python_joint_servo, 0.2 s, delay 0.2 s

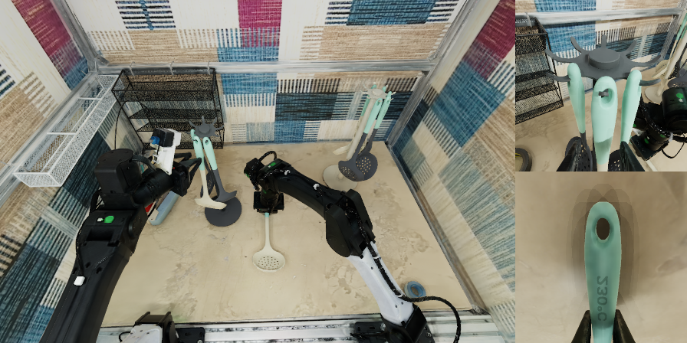R joints 41 144 128 -71 0 42, 382 19 26, 3 5 -100, -4 -100 -5, 17. L joints -1 61 62 -17 30 7, 351 214 355, 82 -52 -25, -53 -85 2, 33. Camera -47 57 795, 63 -1 -78, -3 -100 -1
right.servo_j([0.711, 2.505, 2.237, -1.231, 0.000, 0.740])
right.gripper.move(0.017)
left.servo_j([-0.025, 1.069, 1.090, -0.295, 0.518, 0.128])
left.gripper.move(0.033)

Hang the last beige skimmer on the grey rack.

right.servo_j([0.732, 2.315, 2.299, -1.270, -0.025, 0.561])
right.gripper.move(0.000)
left.servo_j([0.186, 0.854, 1.004, -0.457, 0.736, 0.204])
left.gripper.move(0.040)
